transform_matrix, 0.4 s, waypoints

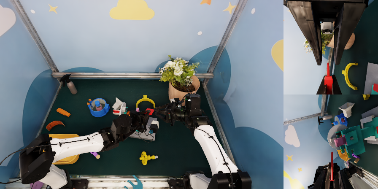R 297 -142 257, 37 87 -33, -34 -20 -92, 25. L 294 -98 248, 71 -68 -16, -38 -18 -91, 9. Camera -117 -63 898, 63 0 -77, 0 -100 0
right matrix: 0.868 -0.337 0.365 0.297 -0.446 -0.204 0.871 -0.142 -0.219 -0.919 -0.327 0.257; gripper: 0.025
left matrix: -0.594 -0.377 0.711 0.294 -0.707 -0.176 -0.685 -0.098 0.383 -0.909 -0.161 0.248; gripper: 0.009

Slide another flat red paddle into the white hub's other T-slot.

right matrix: 0.862 -0.349 0.367 0.304 -0.453 -0.209 0.867 -0.131 -0.226 -0.914 -0.338 0.252; gripper: 0.024
left matrix: -0.594 -0.372 0.713 0.293 -0.708 -0.178 -0.683 -0.098 0.381 -0.911 -0.158 0.248; gripper: 0.000
